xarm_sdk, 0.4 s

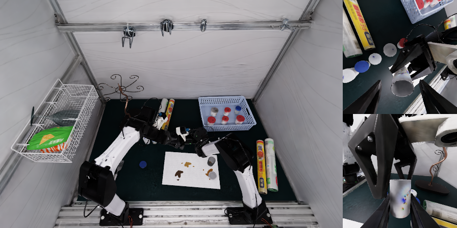R 343 89 144, -6 99 11, 100 6 6, 33. L 336 104 172, 21 -52 -83, -50 -79 36, 77. Camera -83 62 905, 62 0 -78, -1 -100 -1
right.set_servo_cartesian([342.6, 88.7, 144.1, 30.9, -82.8, -117.5])
right.set_gripper_position(301)
left.set_servo_cartesian([335.8, 103.8, 172.2, 156.5, -25.3, -22.0])
left.set_gripper_position(697)

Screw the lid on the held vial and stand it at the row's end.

right.set_servo_cartesian([342.4, 88.6, 143.7, 30.9, -82.8, -117.5])
right.set_gripper_position(188)
left.set_servo_cartesian([308.4, 158.0, 194.5, 159.1, -18.7, -10.7])
left.set_gripper_position(699)
